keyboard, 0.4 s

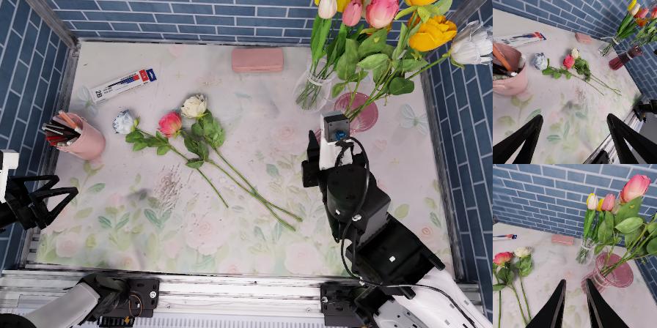R 144 473 184, -6 38 92, 98 -15 13, 28. L -386 552 102, 61 54 57, 79 -49 -37, 92. Camera 747, 1 96 26, 100 -1 0

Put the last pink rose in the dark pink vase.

R> a42 f11 s11 k13 q9 l5
